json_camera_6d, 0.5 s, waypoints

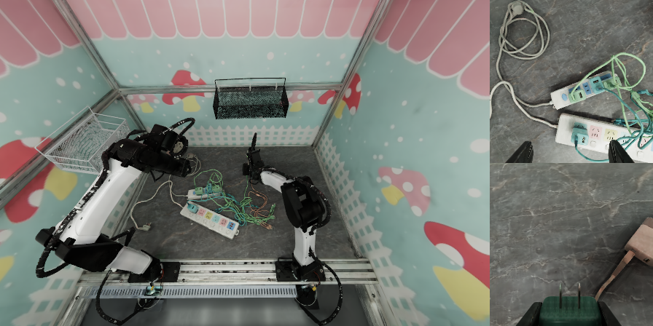R 18 26 900, -26 -8 96, 97 -3 26, 40. L -261 24 635, 7 21 98, 97 20 -11, 56. Camera 795, 0 -63 -77
{"right": {"position": [0.018, 0.026, 0.900], "rotation": [-0.007, -0.996, -0.088, 0.966, -0.030, 0.258], "gripper": 0.040}, "left": {"position": [-0.261, 0.024, 0.635], "rotation": [0.215, -0.958, 0.188, 0.974, 0.198, -0.107], "gripper": 0.056}}

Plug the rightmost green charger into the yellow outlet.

{"right": {"position": [0.062, 0.021, 0.875], "rotation": [0.735, -0.581, 0.349, 0.480, 0.810, 0.336], "gripper": 0.000}, "left": {"position": [-0.143, 0.002, 0.609], "rotation": [0.807, -0.529, -0.261, 0.466, 0.843, -0.270], "gripper": 0.056}}
